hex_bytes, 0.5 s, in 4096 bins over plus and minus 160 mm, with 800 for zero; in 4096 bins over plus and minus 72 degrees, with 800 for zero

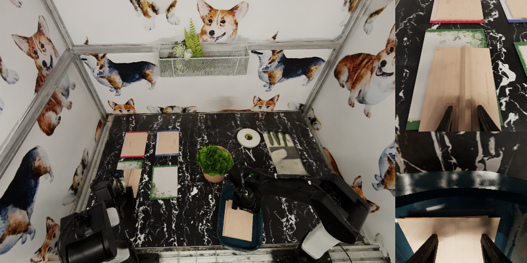R 180 870 314, -1 100 0, 97 1 -22, 54. L -316 873 403, -1 65 76, 100 -1 2, 31. Camera 894, 0 77 64, 100 1 0

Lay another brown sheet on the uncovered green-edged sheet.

7FA8067F87FF8087FCA9BA679225567C67FC83F8B7
